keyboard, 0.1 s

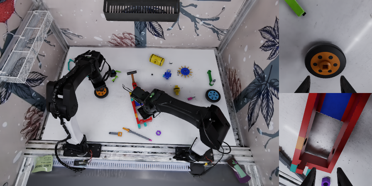R 33 818 295, -7 99 14, 81 -2 58, 34. L -247 833 467, 0 100 1, 49 1 -87, 46. Camera 908, -1 89 45, 100 1 0

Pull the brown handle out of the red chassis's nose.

R> a8 f2 s2 e2
